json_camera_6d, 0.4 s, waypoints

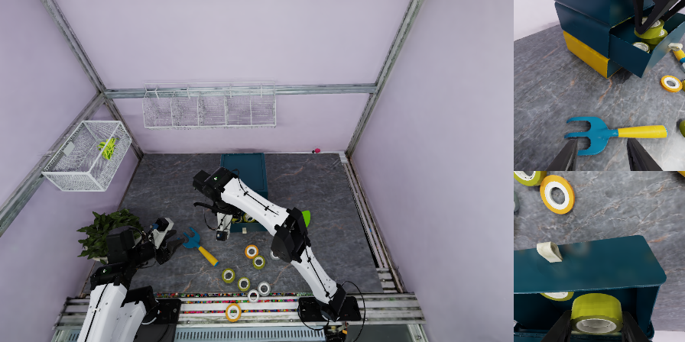R -89 160 827, 11 49 86, -98 -8 17, 46. L -282 234 787, 58 -18 79, 75 51 -43, 45. Camera 899, -1 -64 -77
{"right": {"position": [-0.089, 0.160, 0.827], "rotation": [-0.159, 0.867, -0.472, -0.981, -0.085, 0.174], "gripper": 0.046}, "left": {"position": [-0.282, 0.234, 0.787], "rotation": [0.328, -0.841, -0.431, 0.745, 0.510, -0.429], "gripper": 0.045}}

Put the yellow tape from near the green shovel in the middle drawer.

{"right": {"position": [-0.088, 0.170, 0.842], "rotation": [-0.153, 0.857, -0.491, -0.977, -0.057, 0.206], "gripper": 0.000}, "left": {"position": [-0.282, 0.234, 0.786], "rotation": [0.323, -0.841, -0.435, 0.748, 0.508, -0.427], "gripper": 0.046}}
